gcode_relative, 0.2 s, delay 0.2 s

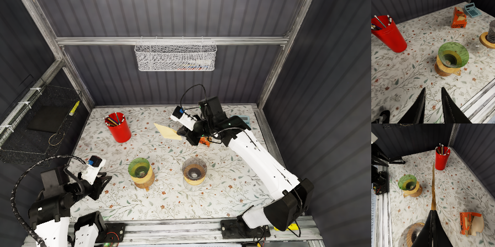R 295 -42 312, 32 73 -61, 92 -39 3, 1. L 167 257 202, 66 -39 -64, -51 -86 0, 28. Camera -127 -57 884, 63 -1 -77, -3 -100 -1

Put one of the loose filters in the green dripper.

T1 G91 G1 X-13.3 Y26.2 Z-8.6 A-3.1 B1.4 C-0.1 S0.0
T2 G91 G1 X0.0 Y0.0 Z0.0 A0.0 B0.0 C0.0 S27.5
